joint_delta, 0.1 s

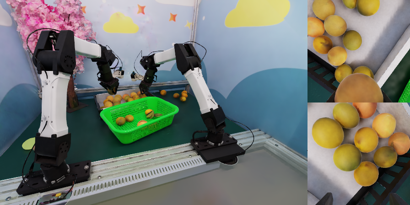R joints 22 128 113 -45 -2 -40, 515 -105 116, 44 20 -87, 81 -51 29, 68. L joints -25 112 100 -54 -3 24, 422 110 159, 38 -13 -92, -72 -66 -21, 47. Camera -402 90 432, 88 -26 -40, -28 -96 0

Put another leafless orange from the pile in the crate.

R451460462474483511501 L489542546492515574494
